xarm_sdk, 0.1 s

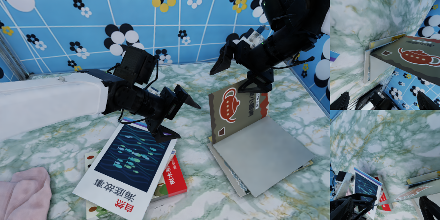R 401 -178 200, 29 49 -82, -18 -82 -55, 93. L 333 -61 132, 2 -78 -63, 39 -57 72, 93. Camera 21 3 542, 65 -2 -76, -7 -100 -3
right.set_servo_cartesian([401.5, -178.1, 200.3, -146.4, -8.7, -18.2])
right.set_gripper_position(850)
left.set_servo_cartesian([333.5, -60.9, 132.5, 131.0, 17.1, 15.8])
left.set_gripper_position(845)

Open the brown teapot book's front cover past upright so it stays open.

right.set_servo_cartesian([429.7, -167.0, 184.0, -144.9, -10.3, -19.9])
left.set_servo_cartesian([345.5, -54.8, 159.7, 127.4, 13.9, 15.4])
left.set_gripper_position(847)
